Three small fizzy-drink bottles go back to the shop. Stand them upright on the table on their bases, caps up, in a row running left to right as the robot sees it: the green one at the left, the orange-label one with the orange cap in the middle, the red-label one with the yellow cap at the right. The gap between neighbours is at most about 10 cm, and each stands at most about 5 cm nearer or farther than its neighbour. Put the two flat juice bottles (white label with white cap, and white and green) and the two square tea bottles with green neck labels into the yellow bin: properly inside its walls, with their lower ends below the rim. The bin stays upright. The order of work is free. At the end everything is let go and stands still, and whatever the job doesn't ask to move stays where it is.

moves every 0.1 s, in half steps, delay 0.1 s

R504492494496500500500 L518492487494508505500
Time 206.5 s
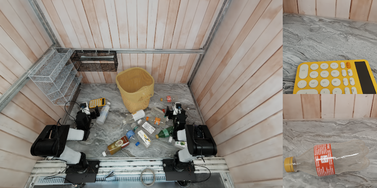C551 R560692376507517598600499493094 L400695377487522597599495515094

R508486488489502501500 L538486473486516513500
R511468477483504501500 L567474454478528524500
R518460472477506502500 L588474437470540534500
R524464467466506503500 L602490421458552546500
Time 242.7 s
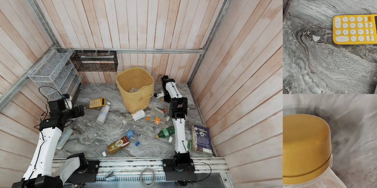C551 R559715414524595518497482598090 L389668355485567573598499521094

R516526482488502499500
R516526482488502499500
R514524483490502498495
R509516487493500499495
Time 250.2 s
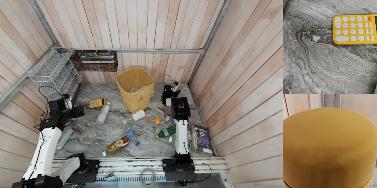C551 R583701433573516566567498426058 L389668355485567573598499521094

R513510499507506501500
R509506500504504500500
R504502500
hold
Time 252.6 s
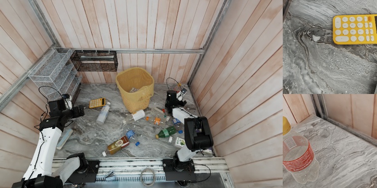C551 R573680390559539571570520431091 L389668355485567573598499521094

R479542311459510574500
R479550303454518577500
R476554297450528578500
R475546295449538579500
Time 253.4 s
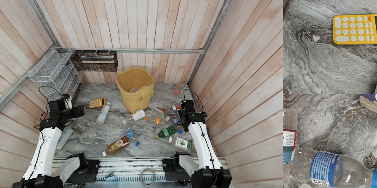C551 R573681343531586541525534410091 L389668355485567573598499521094

R464514338462576562500
R464508367469568552500
R464504404478550539500
R470502430485536529500
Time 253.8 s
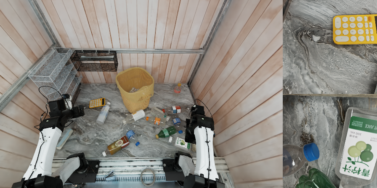C551 R573682320515598516477519405091 L389668355485567573598499521094

R473502455491518519500
R479500468494508511500
R481500478497502508500
R484498481498500505500
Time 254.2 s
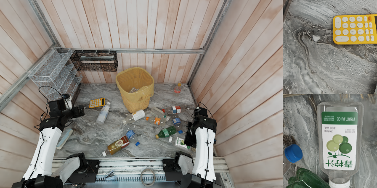C551 R571683313508599509461512409091 L389668355485567573598499521094

R485498483498500505500
R486498484
R489500485
R491500491
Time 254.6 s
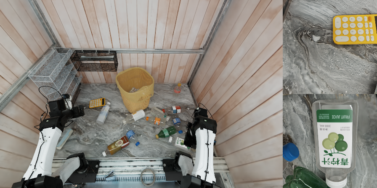C551 R570682312506599509460511409091 L389668355485567573598499521094

R496502495
hold
hold
hold
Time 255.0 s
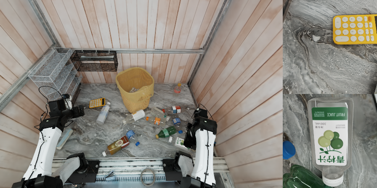C551 R569682311506599509460511409091 L389668355485567573598499521094

hold
hold
R506526504496498502500
R511550506493498503500
R514570507489496505500
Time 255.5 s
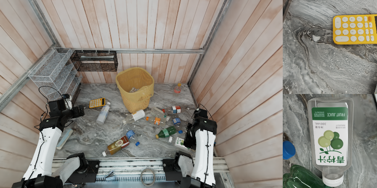C551 R569683311505599508459510409091 L389668355485567573598499521094

R517574512491494504500
R517570518495492503500
R516568521497492503500
R516570519499492503500
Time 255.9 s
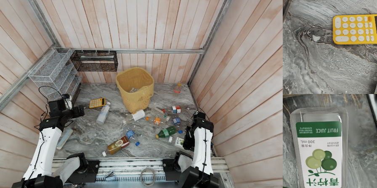C551 R571695311502600501460501409091 L389668355485567573598499521094

R515572517501492502500
R511572515502494499500
R509572515504494498500
R509570515505496497500
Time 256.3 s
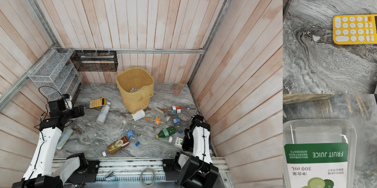C551 R572706311499600497461497408091 L389668355485567573598499521094

R509570514505496497500
R509562514505498497500
R509552514505498497500
R509532514505498497500
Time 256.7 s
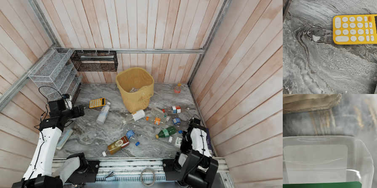C551 R572716311499600497462497408091 L389668355485567573598499521094

R508518512505498497500
R506510508
R503508501
R501508497
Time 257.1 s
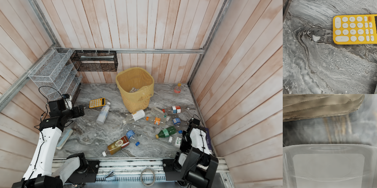C551 R573718313500600500462500408091 L389668355485567573598499521094

R500508496
R498508496498498501495
R499504498498498501495
R499502498500500500490
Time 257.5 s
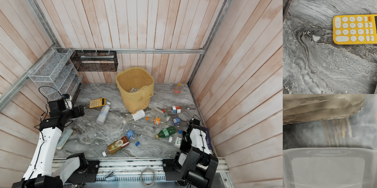C551 R573719313500600500462500407090 L389668355485567573598499521094

R500500500500500500490
R500500500500500500490
R500500500500500500490
R500500500500500500490
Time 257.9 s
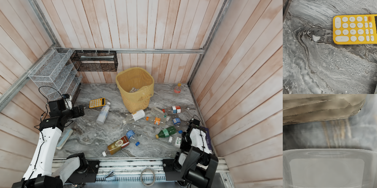C551 R573720313500600499463499407076 L389668355485567573598499521094

R500500500500500500490
R500500500500500500490
R500500500500500500490
R500500500500500500490
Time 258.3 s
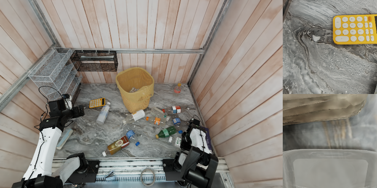C551 R573720313500600499463499407061 L389668355485567573598499521094

R500500500500500500495
R500500500500500500495
R500468500500500500495
R500436500500500500505
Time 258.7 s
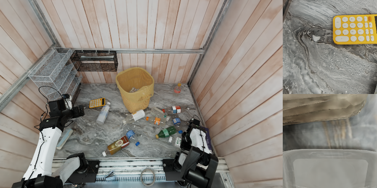C551 R573720313500600499463499407061 L389668355485567573598499521094

R500394500
R500368500
R493386490
R488412479491500504500
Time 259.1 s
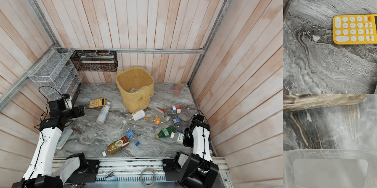C551 R575704316503600504463504407061 L389668355485567573598499521094

R486452474487500506500
R487474477491502504500
R491486486495502503500
R495488494
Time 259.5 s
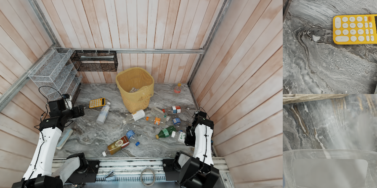C551 R574697313501600500463500407061 L389668355485567573598499521094

R498488496
R499488498
R500490500
R501492502
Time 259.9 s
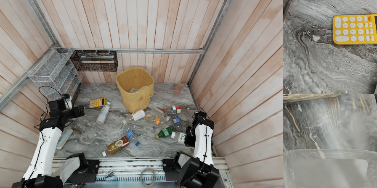C551 R573697313500600499463499407061 L389668355485567573598499521094

R501496502
hold
hold
hold
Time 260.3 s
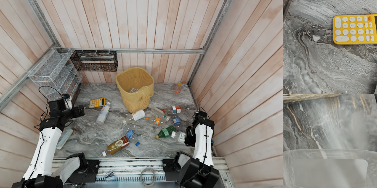C551 R573696313500600499462499408061 L389668355485567573598499521094

R482478524508478498500
R466458546514458496500
R441426578524436495500
R427412594530426497500
R417404602533428500500
